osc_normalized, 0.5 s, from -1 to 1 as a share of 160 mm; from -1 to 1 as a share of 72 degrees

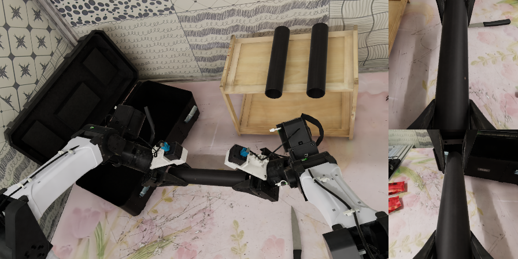R 323 -17 133, -1 89 -46, 100 0 -3, 37. L 327 124 137, 0 -71 -71, -100 0 1, 40. Camera 0 -205 866, 50 36 -79, 19 -93 -30

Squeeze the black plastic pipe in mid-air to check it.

[0.001, 0.000, -0.066, 0.001, -0.001, 0.002, 1.00, -0.021, 0.104, 0.151, -0.010, -0.005, 0.058, -0.30]
